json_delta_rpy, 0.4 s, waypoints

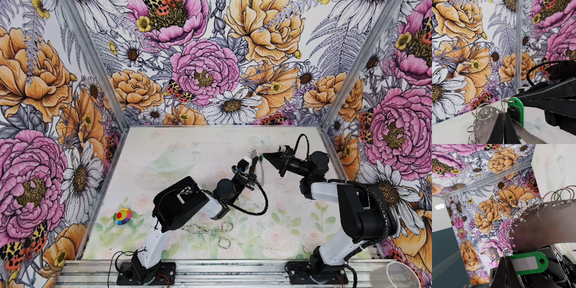R 362 -140 226, 39 92 5, -29 17 -94, 1. L 353 -100 211, 73 -61 30, -64 -77 0, 2. Camera -138 58 886, 65 0 -76, 0 -100 0

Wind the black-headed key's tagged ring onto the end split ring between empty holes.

{"right": {"position": {"x": -0.8, "y": 0.9, "z": -2.1}, "rotation": {"roll": -0.2, "pitch": 0.4, "yaw": 0.8}, "grip": 0.00}, "left": {"position": {"x": -1.7, "y": 0.0, "z": 7.7}, "rotation": {"roll": -1.4, "pitch": -1.4, "yaw": -0.4}, "grip": 0.00}}
